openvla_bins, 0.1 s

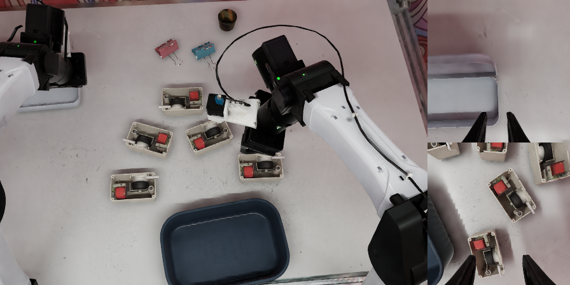R 69 -14 815, -35 30 89, 18 -91 37, 52. L -310 -149 908, -7 -8 99, 100 -6 6, 21. Camera 878, 2 -38 -93

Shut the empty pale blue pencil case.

128 128 128 128 128 128 145 127 123 130 130 129 126 56
